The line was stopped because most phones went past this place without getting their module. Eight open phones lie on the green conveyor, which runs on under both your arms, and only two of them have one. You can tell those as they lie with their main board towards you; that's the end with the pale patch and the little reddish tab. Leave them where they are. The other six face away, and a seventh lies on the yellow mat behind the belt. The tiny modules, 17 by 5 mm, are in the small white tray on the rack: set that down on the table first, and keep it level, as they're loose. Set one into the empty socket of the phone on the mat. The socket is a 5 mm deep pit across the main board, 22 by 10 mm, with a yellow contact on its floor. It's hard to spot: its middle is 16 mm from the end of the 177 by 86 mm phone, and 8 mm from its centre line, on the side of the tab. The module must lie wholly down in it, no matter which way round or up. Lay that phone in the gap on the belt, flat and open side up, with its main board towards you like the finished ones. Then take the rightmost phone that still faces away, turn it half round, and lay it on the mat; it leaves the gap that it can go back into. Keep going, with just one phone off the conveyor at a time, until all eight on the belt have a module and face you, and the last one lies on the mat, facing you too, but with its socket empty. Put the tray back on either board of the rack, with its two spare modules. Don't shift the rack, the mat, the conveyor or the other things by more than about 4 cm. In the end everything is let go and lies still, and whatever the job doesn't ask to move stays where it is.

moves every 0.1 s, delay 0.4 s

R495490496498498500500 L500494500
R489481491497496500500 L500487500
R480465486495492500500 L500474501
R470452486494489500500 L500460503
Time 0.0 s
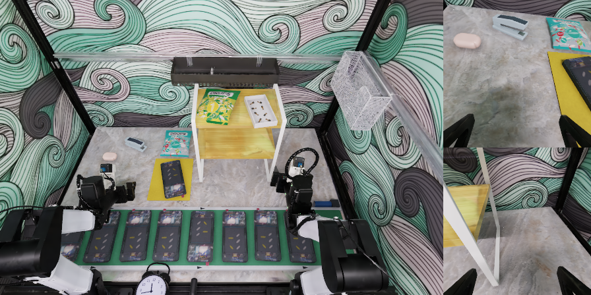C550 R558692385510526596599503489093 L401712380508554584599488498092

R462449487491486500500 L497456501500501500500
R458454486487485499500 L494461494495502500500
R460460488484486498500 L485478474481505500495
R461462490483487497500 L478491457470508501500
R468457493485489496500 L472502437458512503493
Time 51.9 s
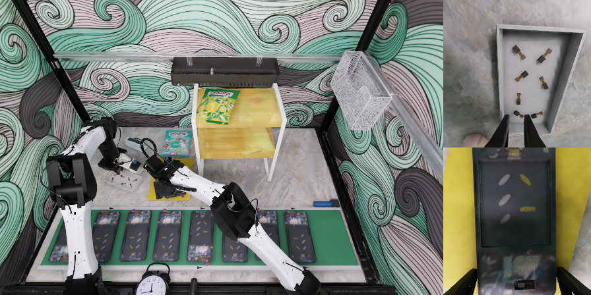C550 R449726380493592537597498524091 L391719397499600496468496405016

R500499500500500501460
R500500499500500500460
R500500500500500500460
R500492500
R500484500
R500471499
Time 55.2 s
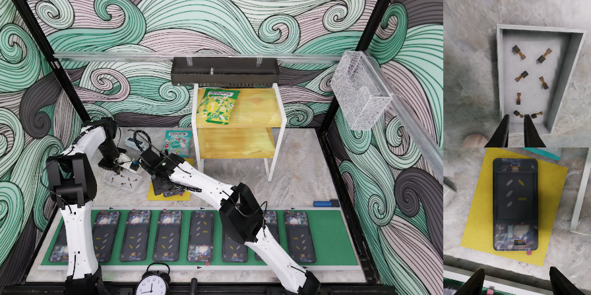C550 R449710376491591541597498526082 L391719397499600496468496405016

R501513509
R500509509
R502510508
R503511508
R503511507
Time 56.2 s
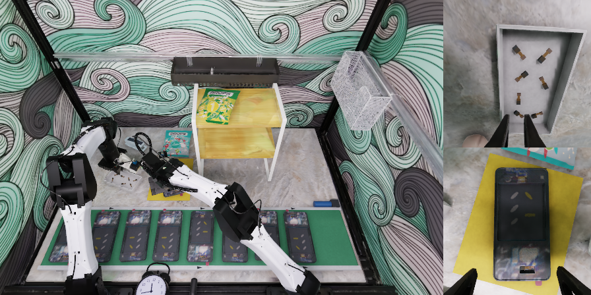C550 R446716382488588546596499527092 L391719397499600496468496405016

hold
R498497500
R499497500
R499497500
R499497500
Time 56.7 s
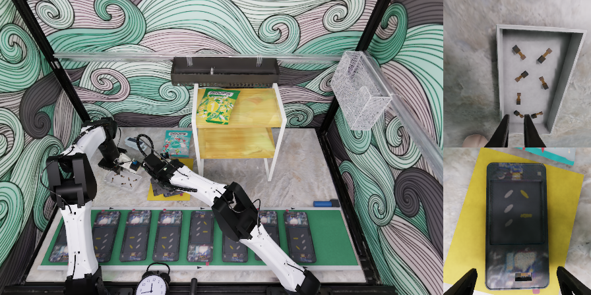C550 R447720383490588546597497526092 L391719397499600496468496405016

R499497500
R499497500
R499497500
R499497500
R499497500
R499498500
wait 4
R500502500
R500504501
R500507503
R500509504500501500500
R500511505
R500511507
R500507506
R499503506
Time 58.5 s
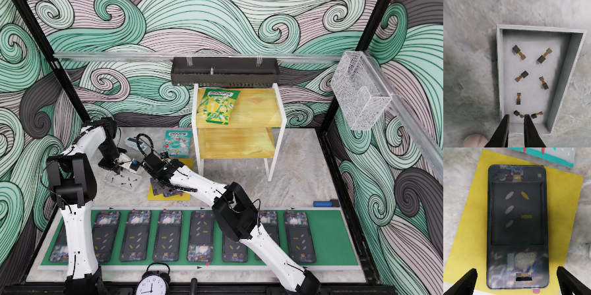C550 R447719383490588546597497526092 L391719397499600496468496405016

R499501506
R498500506
R498500506
R499501505
R500502504
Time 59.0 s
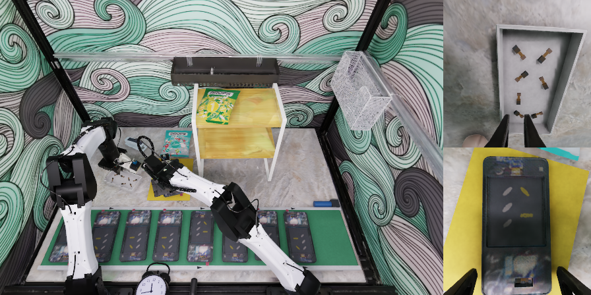C550 R447722383491589545597496526092 L391719397499600496468496405016

R500502503
R501503501
R501503499
R501503499
R501503498
R502503498
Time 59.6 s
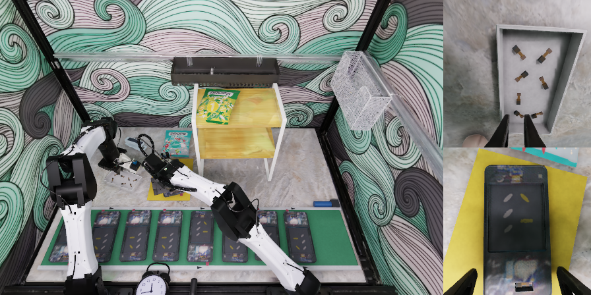C550 R447722385490588547597498525092 L391719397499600496468496405016

R502503498
R501502498
hold
hold
hold
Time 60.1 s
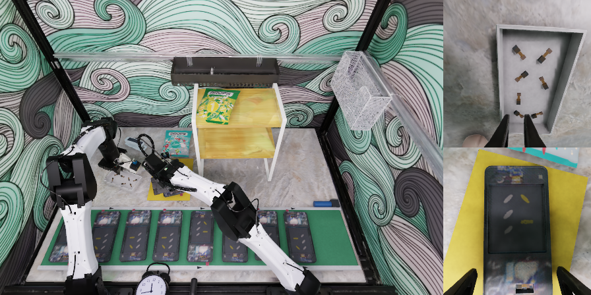C550 R446722385489588547597498525092 L391719397499600496468496405016

R500500500
hold
R499500501
hold
R499500502
R499498502
R498496503
R498494502
R498494502
R499495502
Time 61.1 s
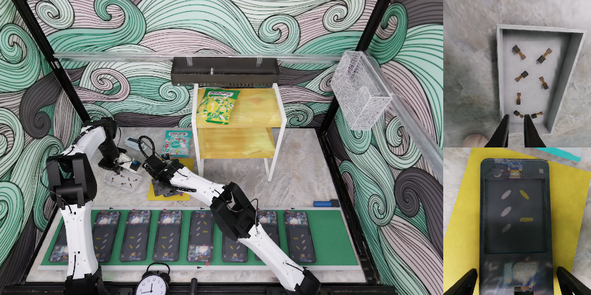C550 R447724384491588546597497525092 L391719397499600496468496405016

R499495502
R500496501
hold
hold
hold
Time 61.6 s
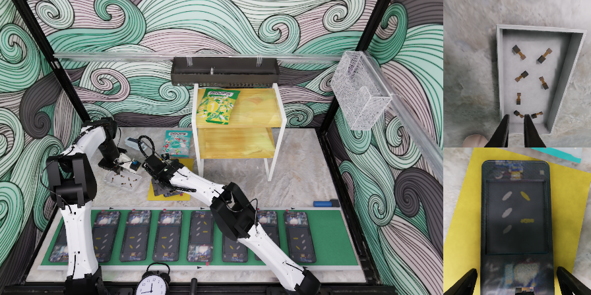C550 R447724385490588546597497525092 L391719397499600496468496405016

R501500500
hold
R501500501
hold
hold
R500500501
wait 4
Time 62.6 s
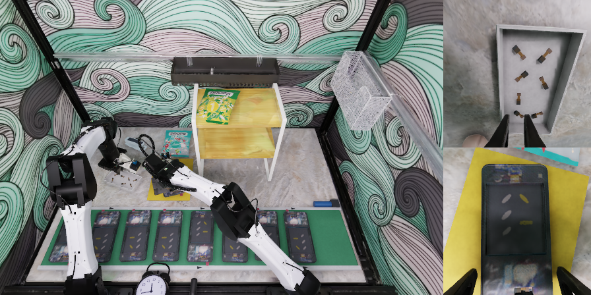C550 R447723385490588547597498525092 L391719397499600496468496405016

R499502500
R499504500500501500500
R499506501
R499509501
R499509501
R498507501
R498506501
R498505501
R498504501
R498504501
R498504501
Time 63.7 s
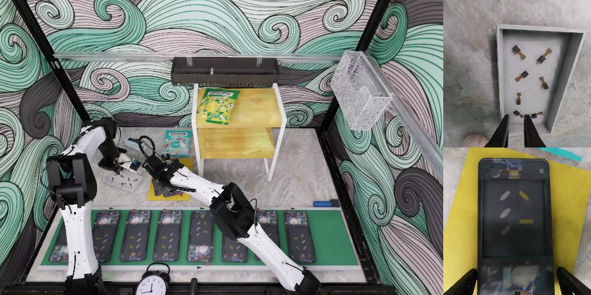C550 R447725385491588546597497525092 L391719397499600496468496405016

R498504501
R499504501
R500504500
R501505499
R501504499
R501502499
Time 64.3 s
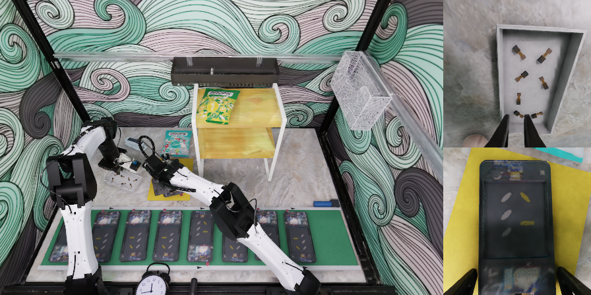C550 R446725386490588547597497525092 L391719397499600496468496405016

hold
hold
R500500500500500500460
R500500500500500500460
R500500499500500500460
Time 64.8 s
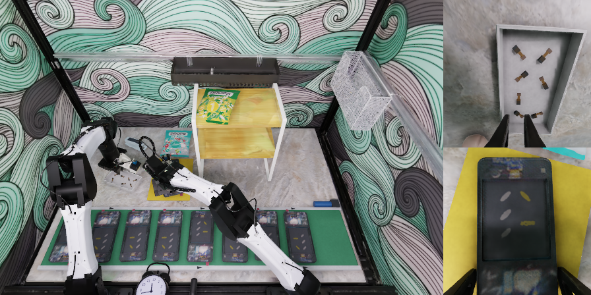C550 R447726386491588546597498524092 L391719397499600496468496405016

R500500499500500500460
R500500499500500500460
R501496500
R501492500
R501486500
